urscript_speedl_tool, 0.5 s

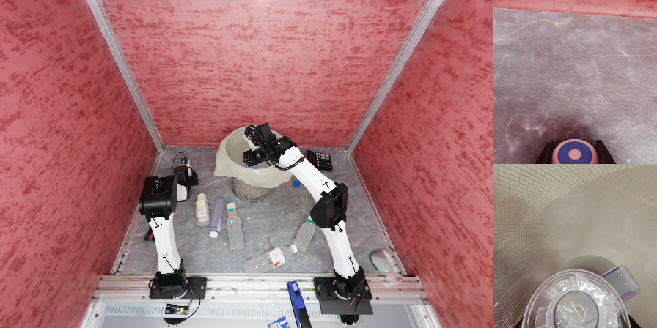R 27 667 593, -39 78 49, 83 6 56, 57. L -295 866 650, -9 51 85, 99 0 11, 29. Camera 882, 1 77 64, 100 -1 0

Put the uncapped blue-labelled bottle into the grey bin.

speedl(in_tool([-0.003, 0.001, 0.006, 0.00, -0.01, -0.01]), a=5) # right
rq_move(37) # right
speedl(in_tool([-0.004, 0.000, 0.002, 0.00, 0.00, -0.01]), a=5) # left
rq_move(132) # left
